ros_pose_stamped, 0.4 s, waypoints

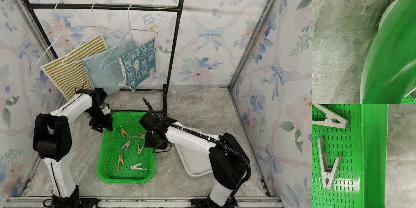R 257 -36 99, 22 18 -96, -3 -98 -19, 51. L 346 213 86, -12 -18 -98, -1 -98 18, 50. Camera -127 -46 882, 63 0 -77, 0 -100 1
right_pose: {position: {x: 0.2569, y: -0.0358, z: 0.0989}, orientation: {x: -0.990, y: 0.024, z: -0.107, w: 0.092}}
right_gripper: {position: 0.0507}
left_pose: {position: {x: 0.3455, y: 0.2131, z: 0.0860}, orientation: {x: 0.994, y: -0.011, z: -0.060, w: 0.090}}
left_gripper: {position: 0.0500}

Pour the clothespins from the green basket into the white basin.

right_pose: {position: {x: 0.2581, y: -0.0383, z: 0.0815}, orientation: {x: -0.991, y: 0.024, z: -0.103, w: 0.087}}
right_gripper: {position: 0.0503}
left_pose: {position: {x: 0.3469, y: 0.2075, z: 0.0776}, orientation: {x: 0.994, y: -0.013, z: -0.054, w: 0.091}}
left_gripper: {position: 0.0502}
